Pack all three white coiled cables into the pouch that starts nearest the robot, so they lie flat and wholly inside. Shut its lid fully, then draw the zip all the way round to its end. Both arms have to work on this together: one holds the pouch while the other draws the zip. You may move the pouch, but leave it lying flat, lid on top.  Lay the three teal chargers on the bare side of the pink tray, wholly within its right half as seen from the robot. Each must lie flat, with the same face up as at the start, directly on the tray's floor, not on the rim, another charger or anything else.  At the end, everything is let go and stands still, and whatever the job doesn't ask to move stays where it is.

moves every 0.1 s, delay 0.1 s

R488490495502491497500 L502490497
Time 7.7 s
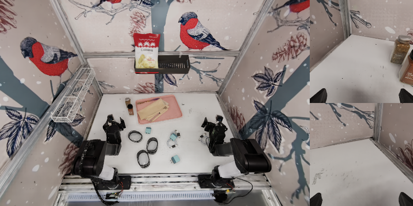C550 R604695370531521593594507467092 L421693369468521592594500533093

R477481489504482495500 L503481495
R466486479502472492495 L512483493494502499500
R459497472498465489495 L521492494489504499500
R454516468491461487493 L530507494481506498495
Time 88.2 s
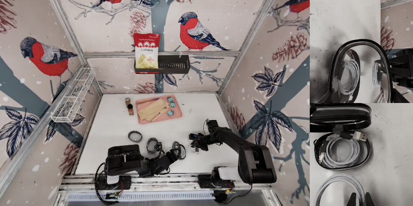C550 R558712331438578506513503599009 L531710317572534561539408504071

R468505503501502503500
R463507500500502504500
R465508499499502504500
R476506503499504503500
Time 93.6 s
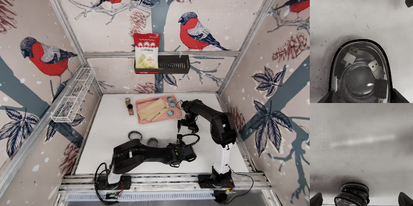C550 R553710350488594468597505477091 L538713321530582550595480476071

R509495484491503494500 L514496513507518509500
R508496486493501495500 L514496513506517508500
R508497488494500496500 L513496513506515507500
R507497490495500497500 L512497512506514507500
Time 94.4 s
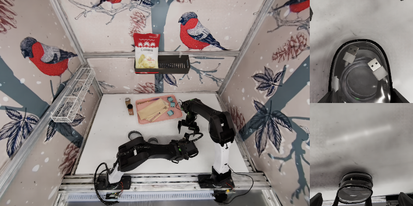C550 R555709346492591460596497473091 L541714326528583548587499451071

L507498506504502501500
L507500506504501501500
L507503506504501501500
L506505506504501501500
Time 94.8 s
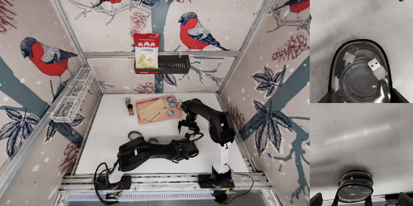C550 R555709346492591460596496473091 L541714326528583548586500449071

L505505505504501501500
L505505505503501501500
L504504504503501502518
L503505504503501502518
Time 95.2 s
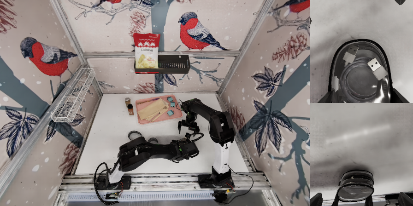C550 R555709346492591460596496473091 L542715326528583549586500450074

L504503504503501501511
L505497506503501499500
L505495506503500499500
L506494505503500498500
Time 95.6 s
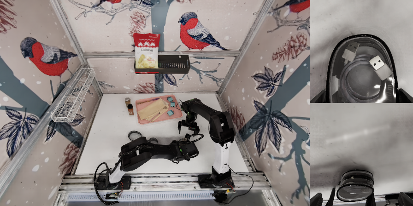C550 R555709346492591460596496473091 L541717326526583549586503448088

L506495504502500498500
L505496503
L504497502
L502498501
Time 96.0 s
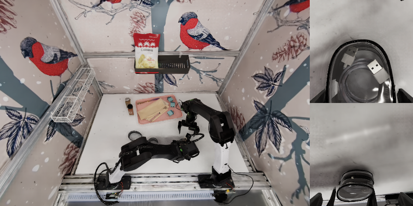C550 R555709346492591460596496473091 L542716327527582550586503448088

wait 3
L497491497500496498500
L494481495500492496500
L496467493501493493505
L500453491502496491505
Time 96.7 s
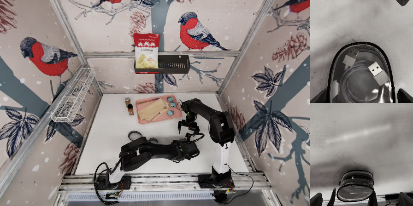C550 R555709346492591460596496473091 L542716327526582551587502451089

L503449491503499489500
R493500492500498501500 L497457491506504488500
R486501485500495501500 L490471490509508489500
R483504477498494501500 L482488488512513490496
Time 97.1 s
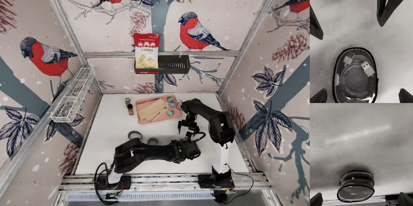C550 R554710345493591460596496474091 L541705324535576554586496450092

R482504473498495502500 L483494488515516489500
R487506476497498503500 L487494490516518487494
R491507480497500503500 L492490492517519485500
R493507486498501503500 L495489493516518485500
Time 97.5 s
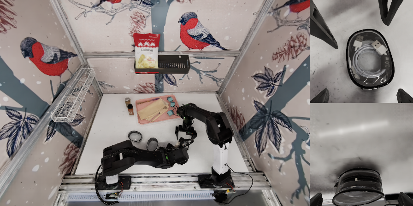C550 R551714337496588453598494481091 L531711321546569556577501437085

R493509488498502503500 L495491493515518485500
R494510489497502503500 L499493494511514486494
R495511490496502503500 L502493494507511488494
R496507492497501502500 L507493497504507489489
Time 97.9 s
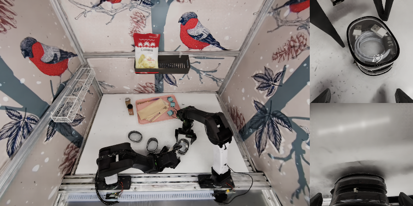C550 R550718334494587452598496480091 L527715319557559556568504427080

R496505494497501501500 L507499498502505491489
R497502494 L503506498501503495489
R497500495498501501494 L501509499500502497489
R497500495498501501494 L502507500499502498489
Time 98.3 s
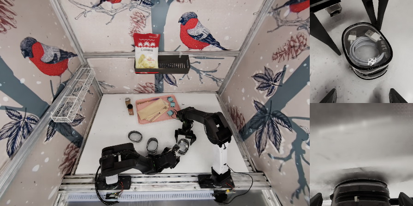C550 R550719334494587451598496480089 L528716319562555556566503425063

R498500495498501501489 L503505500499502497489
R498500495498501500489 L503506501499502498489
R499500496498500500489 L505505501499502498489
R499500497499500500489 L505504502499502498489
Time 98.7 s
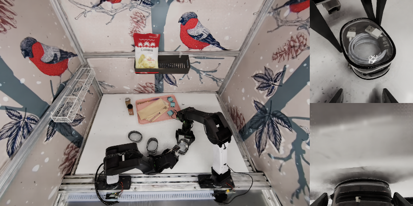C550 R549719333493586450598497480076 L529718319561555556566503425048

R500500498499500500489 L506499501499502497489
R501500498499501500489 L506496500499502496489
R501500499499500500489 L506494500499502496489
R501500499499500500489 L505495499499502496493
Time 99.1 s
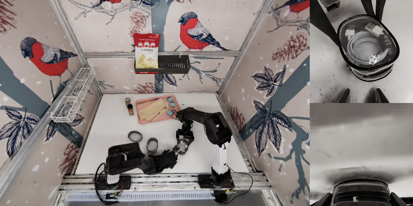C550 R549719333492586450598497480068 L529720320561556556566503425029

R501500499500500500494 L504496499499502497500
R501500499500500500494 L504496499499502497500
R501500499500500500494 L503497499
R501500499500500500504 L502498499
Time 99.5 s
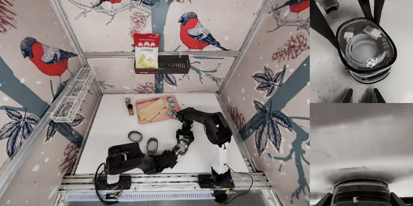C550 R549719333492586450598497479068 L530719320562555556566502424027

L500499500
L499499500
hold
hold
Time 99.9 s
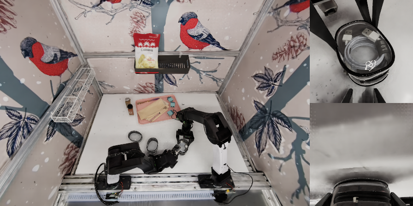C550 R549719333492586450598497479068 L530719320564554555565501424027

hold
hold
hold
hold
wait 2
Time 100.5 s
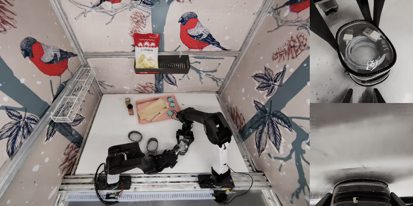C550 R549719332492586449598497479068 L530719320564555555565501424027

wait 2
L501499502500502500500
L502500503500505500500
L502500503500505500500
L503499500500504499500
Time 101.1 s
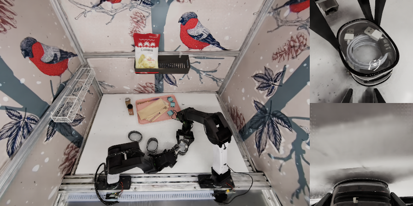C550 R549719332492586449598497479068 L530719321564555554564501423027

L504499498500503499495
L504499498500502499495
L503499498500501499492
L503499499500501499492
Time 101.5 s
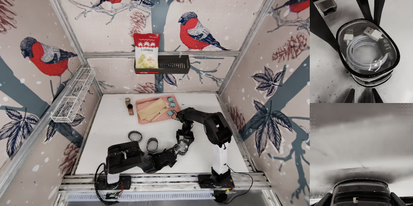C550 R549719332492586449598497479068 L530719321565555552562501422020

L502499499500501499492
L502500499500501499493
L501500499500500500494
L501501500500500500495
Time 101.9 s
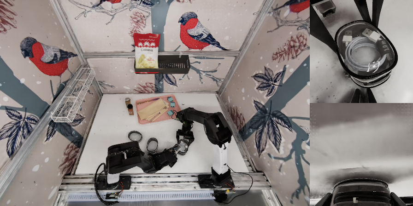C550 R549719332492586449598497479068 L530719321566555552562501421009

L501501500500500500495
L501501500500500500495
L501501500500500500495
R499500501500502500500 L500501500500498500506
R499501502500505500500 L499501500499496500500
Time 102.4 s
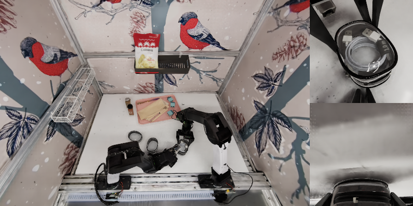C550 R549719332492586449598497479068 L530719321566555552562501421008

R500501502500508500500 L499501500499494500500
R500502501500512500500 L499501500500491501500
R500502501501515500500 L500501499499489500500
R501502502501517500500 L501501500499487500500
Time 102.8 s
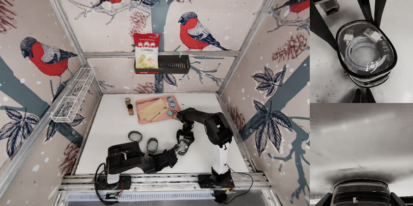C550 R549719332489586450596497474068 L530719320564555554564501423008

R501502503501518499500 L501501500498485499500
R500502504501519500500 L501502501497483498500
R500502504501521500500 L501502502496482497500
R500502505501522500500 L501502502495481496500
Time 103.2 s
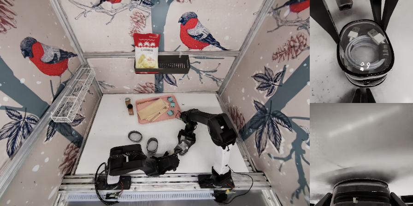C550 R550719331482586452591496459068 L532719318559555560572499430008

R499502505501523500500 L502501503495480495500
R498502505502524500500 L502502503495480494500
R497502506502524500500 L503502504495480493500
R497502506502525501500 L503502505494480493500
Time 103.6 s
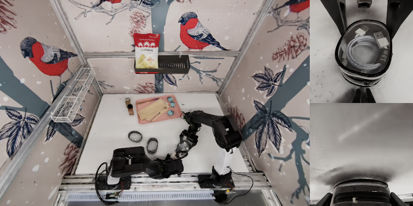C550 R552719329473586456580494440068 L534719316552554566580495441008

R497502508502525501500 L503502507494480493500
R496502508502525501500 L503502507495480493500
R495502507503524501500 L502502508495480492500
R495502507503524501500 L502502508496480493500
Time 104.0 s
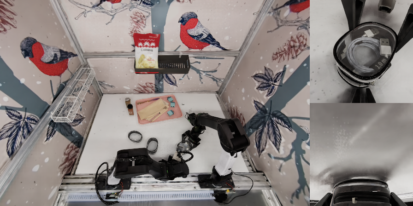C550 R552719328465586464563493423068 L537719316545555571588489453008

R496502506502524502500 L502502507497482494500
R496502506502524502500 L502502507498484495500
R496502506501523502500 L501501507498485496500
R496502506501522501500 L500501506498486496500
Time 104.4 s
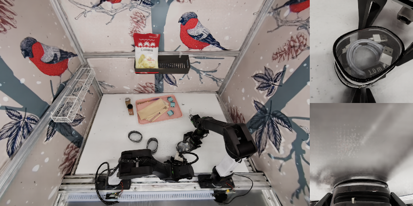C550 R552719327457587475542495409068 L539719316536554576593485466008

R496502506501521501500 L501501505499488497500
R497502505501520501500 L502501504499489496500
R498502505501519500500 L503501504499492496500
R498502505500518500500 L503500503499494496500
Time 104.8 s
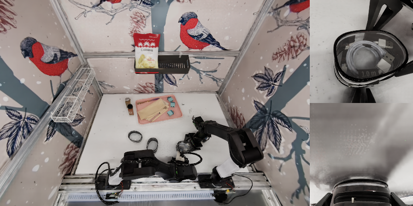C550 R552719327453587483527495404068 L540719317531554578595485473008

R498502504500515500500 L502500503499495497500
R499502503500514500500 L502500502499496497500
R499501504500510500500 L502500502499496497500
R498501505500507500500 L502500502499497497500
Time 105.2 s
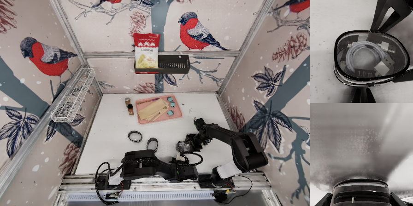C550 R551719326451586489513495401068 L540719317530554579595485475008

R498501505500504500500 L502501502500497497500
R499501505501503500500 L501501502500497497500
R499501505 L501500501500498498500
R499501504 L501500501
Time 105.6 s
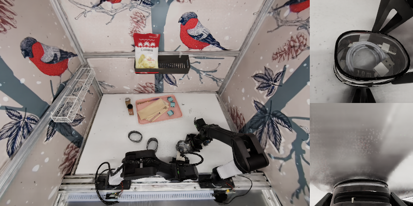C550 R551719326451586490512495401068 L540719317529554579596483477009

R499501504
R499501503
R499501503
R499501502
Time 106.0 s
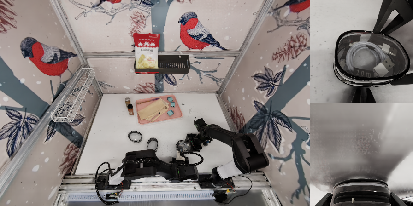C550 R551719327451586491510495401068 L540719318528553580596482478009

hold
hold
hold
L501500501499501500514
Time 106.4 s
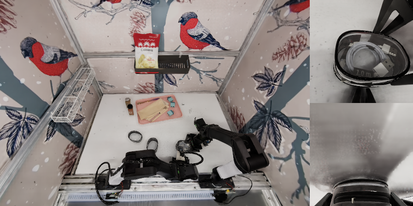C550 R551719327450586491510495401068 L540719318528553580596482478009

L502500503500502500506
L501501503
L497501503501501503500
R501500497 L494502503501498504500
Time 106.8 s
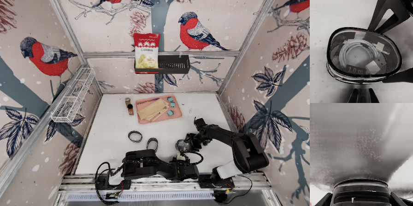C550 R550719328450586493509497400068 L542719318531554578595478478015

R501500497 L491503504501495506500
R501500497 L494503503502492506500
R501500497 L496503502502490507500
R501500497 L496502502503490507500
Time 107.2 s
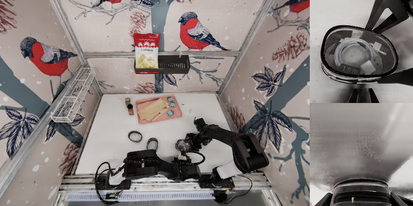C550 R550719328450586493509497400068 L545719317528555579595475483015

R501500497 L495502503504491508500
R501500497 L493501504504493508500
R501500497 L493501503505495509500
R501500497 L489501503505496509500
